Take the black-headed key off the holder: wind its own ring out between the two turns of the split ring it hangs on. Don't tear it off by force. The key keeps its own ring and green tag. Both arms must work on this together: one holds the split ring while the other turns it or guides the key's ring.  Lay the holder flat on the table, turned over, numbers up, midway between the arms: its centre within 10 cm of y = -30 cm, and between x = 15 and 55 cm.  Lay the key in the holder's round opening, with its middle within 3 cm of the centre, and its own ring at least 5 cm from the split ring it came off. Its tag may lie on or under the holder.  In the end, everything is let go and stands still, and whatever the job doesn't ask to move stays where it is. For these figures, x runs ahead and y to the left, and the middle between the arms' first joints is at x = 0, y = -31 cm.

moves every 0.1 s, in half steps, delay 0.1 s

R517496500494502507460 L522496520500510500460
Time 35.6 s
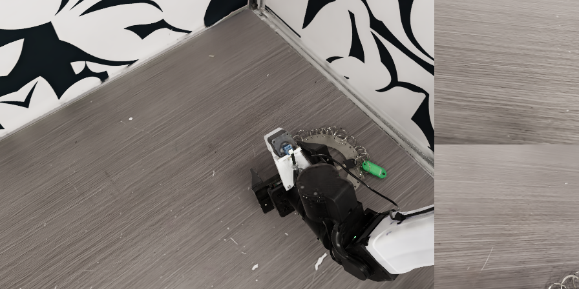C561 R526672344465543583586480546083 L396674246442548566573493568084

R533492498488502513460 L545490541501518502460
R546488498483502519460 L564486558501526504460
R533488498487502517460 L546482543503518503476
R530494493483500519470 L541476542504518505486
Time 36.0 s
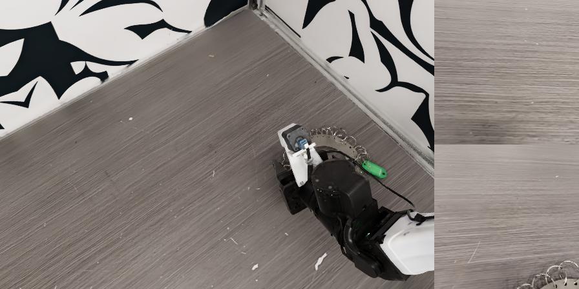C561 R532669345465544583588487545024 L405675253451549572580493559033

R533500490480498520490 L546470549504520505500
R546496492479502523500 L557464562507526506500
R529494492483500519500 L538462552507518508500
R526500488481498518500 L533460554509518507500
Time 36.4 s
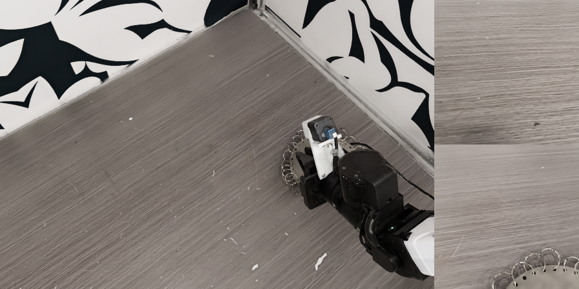C561 R539667345462547580590498543014 L414674259460549577587493549031

R529502487477496519500 L541460560507520508500
R543498490476500522500 L554458572508526510500
R527498488482498520500 L540464556507520508500
R522502485482496520500 L536468553505520507500
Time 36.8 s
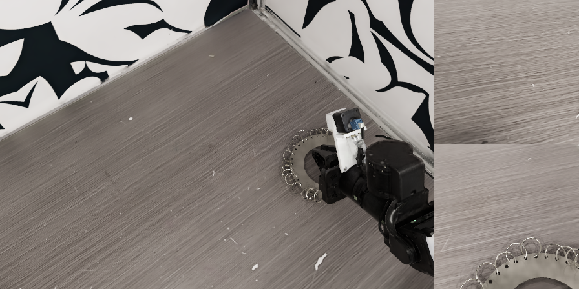C561 R546666345461550578591508540014 L422670267468546583592494539031

R526504484478496521500 L544474556505522507500
R539500486477498523500 L557472569505526507500
R525496487483496519500 L546478556505522507500
R520498486488492515500 L545476554504522505500
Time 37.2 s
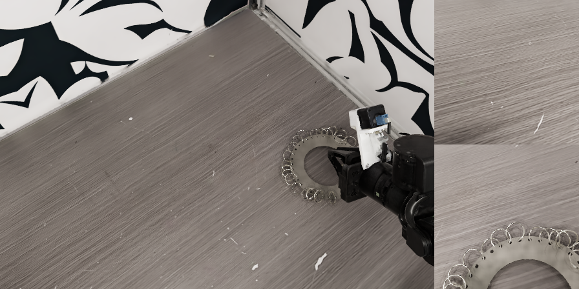C561 R553667344459553574591519537014 L430669275477545586596495529031

R525498487491490512500 L549476557502524506500
R541496489495492510500 L560472570505528507500
R524494489498490507500 L549474557505522507500
R520498486499488504500 L549478552504522505500
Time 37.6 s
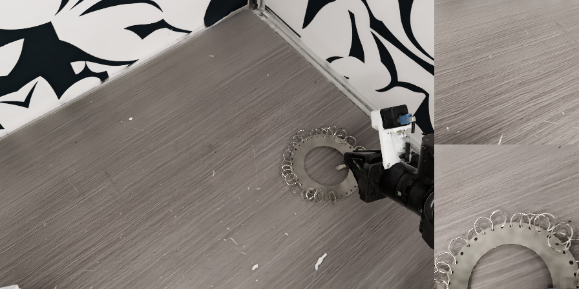C561 R560668343457554572590525535014 L438667283486544589598496517031

R524502485498486505500 L552478554502524506500
R541504485498490505500 L565474568505530507500
R525502487499488504500 L550476554505524507500
R520502486499486504500 L553478551504524505500
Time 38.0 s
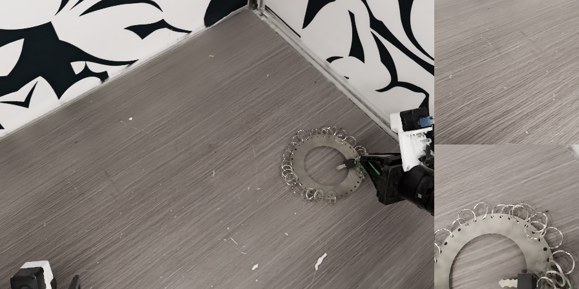C561 R567669342456555571590527534014 L446665290496544590600497506031

R527504486498486505500 L559482551504526505500
R542504487498488505500 L574478562504530505500
R524496491499488504500 L556480548504524505500
R521492492502484506500 L558482541506524504500
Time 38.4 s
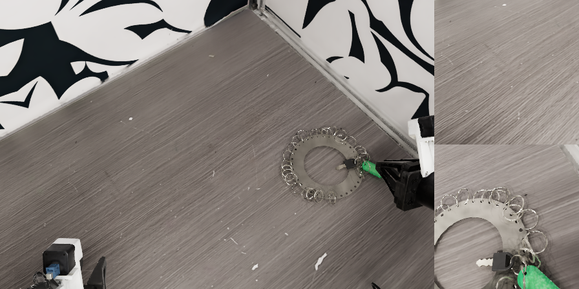C561 R574671340455556570589529534014 L455664297507544590600498494031

R524494491502484506500 L565488538505524502500
R541498491500488506500 L579490548505528502500
R523494492500488506500 L565486538505524502500
R502490493502486506500 L564484536507524502500
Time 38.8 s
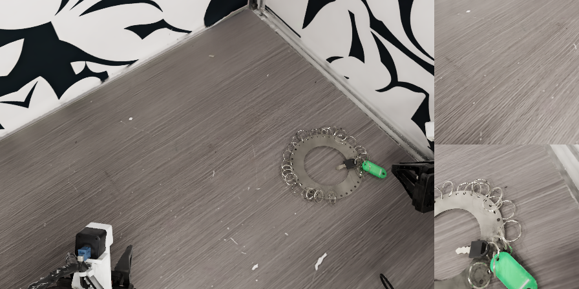C561 R581672340454557568589530535014 L465665302517544588598497482031

R487488494502486506500 L568486535507524502500
R488488496502490506500 L583490542505528502500
R491488499502494506500 L569490532505524502500
R493488498502494506500 L569488532507524502500
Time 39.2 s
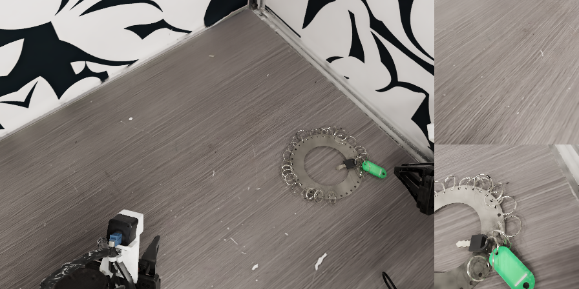C561 R580672339451556567587530538014 L476666306527543586596497471031

R496490499502496506500 L572490533507524502500
R498492501 L583492542507528502500
L569488532504524501500
L572488529504524501500
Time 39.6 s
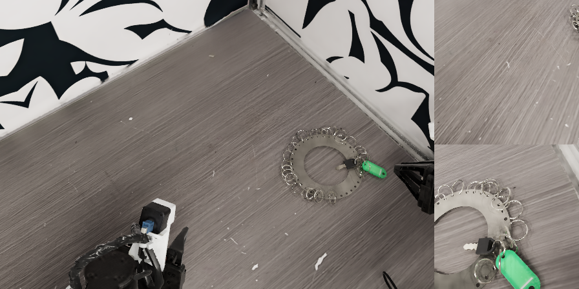C561 R579671339449554566586532540014 L487667310537543583592497461031

L573490531506524500500
L586494537507528502500
L572494527504524501500
L573492524504526501500
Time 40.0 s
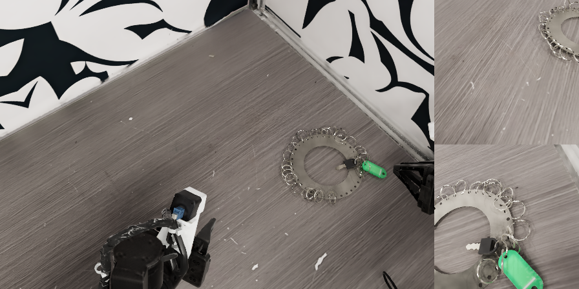C561 R579671339448554566586532540014 L497668314545542579587497451031

L574490528504526501500
L586492537506528500500
L571494525504524501500
L573498520504526501500
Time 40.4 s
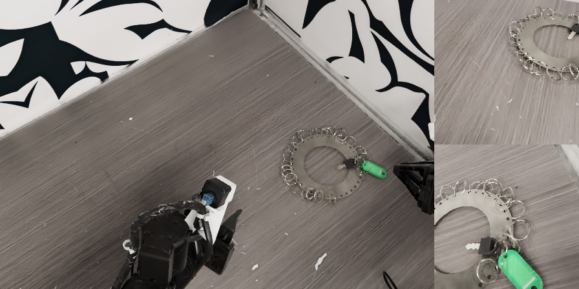C561 R579671339448554566586532540014 L508668319554541573581497442031

L575498524504526501500
L582494532506528500500
L572494523504524501500
L563496515503524501500
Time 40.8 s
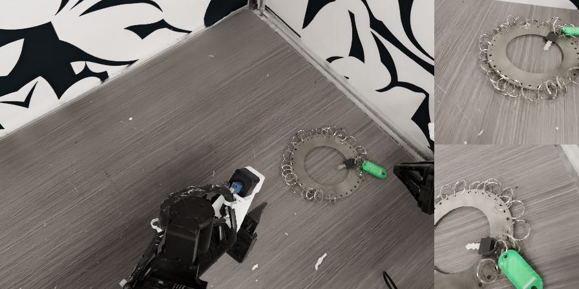C561 R579671339448554566586532540014 L519669323562540568574497433031

L554496512503520501500
L549496516504518501500
L545496511503518501500
L541496508503516501500
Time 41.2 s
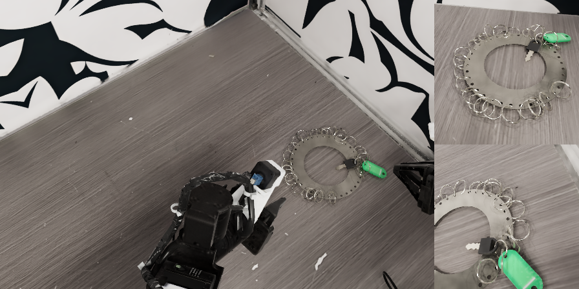C561 R579671339448554566586532540014 L526669325567540562569497428031

L534494507503514501500
L530492506504512501500
L528494507504512501500
L529494509504512501500
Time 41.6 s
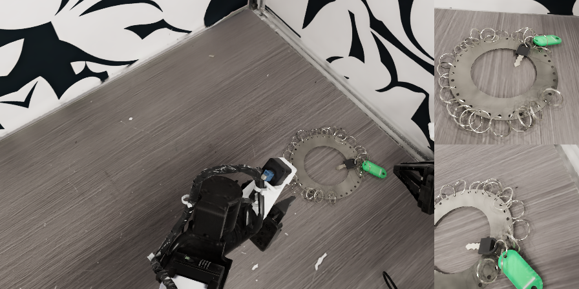C561 R579671339448554566586532540014 L528670326569540560567497425031

L531492508504512499500
L525490506504510499500
L520490501504508501500
L513490502504506501500
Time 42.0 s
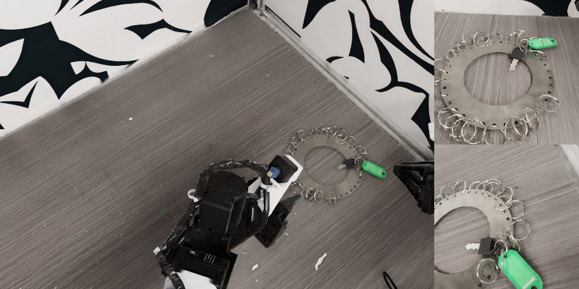C561 R579671339448554566586532540014 L531670327571541558565497424031

L511490502504506501500
L512488504506506500500
L512488504506506500500
L510488503504504499500
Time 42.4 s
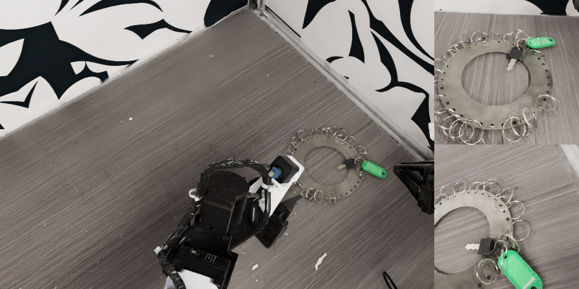C561 R579671339448554566586532540014 L531669327571540558564498423031

L509494501
L504498501
hold
hold
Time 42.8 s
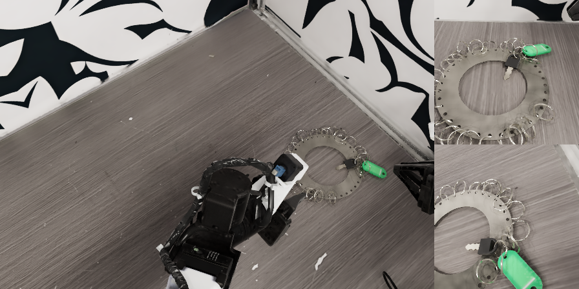C561 R579671339448554566586532540014 L532669327572539557563498422031

hold
hold
hold
R488512509
R476524517
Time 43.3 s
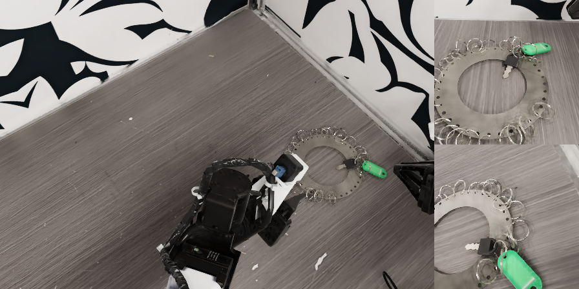C561 R579671340449554567586531540014 L532669327572539557563498422031

R478524515
R474528510
R477526508
R475526507
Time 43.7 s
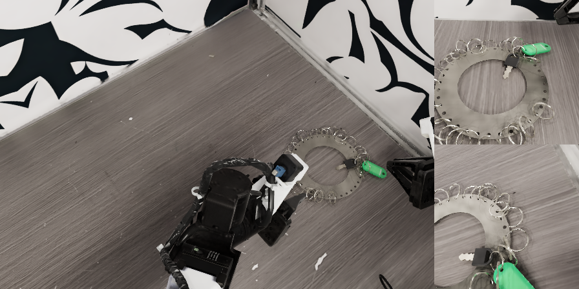C561 R576674343449554567586531541014 L533669327572539557563498422031

R479524506
R482520504
R484520502
R484518497
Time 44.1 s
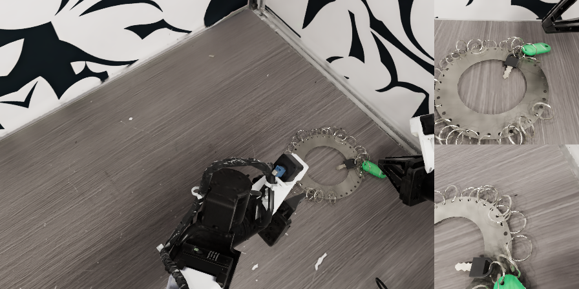C561 R575677345449554567586531540014 L533669327572539557563498422031

R483520495
R483520495
R483522494
R486516492
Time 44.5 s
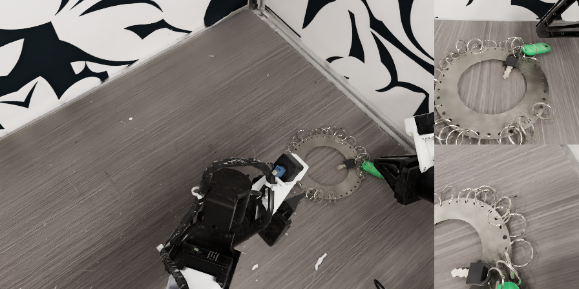C561 R574678346450554567586531540014 L533669327572539557563498422031

R488510491
R490508489
R489510487
R489510487
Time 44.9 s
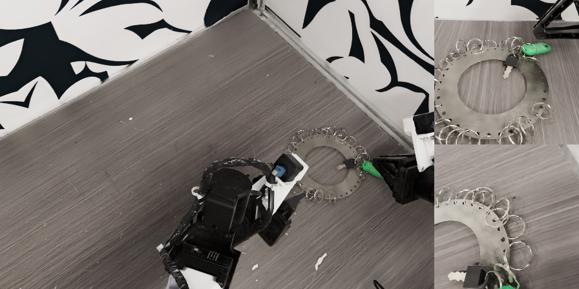C561 R574678346450554568587530540014 L533669327572539557563498422031

R489512487
R490510489
R495506493
R497502497
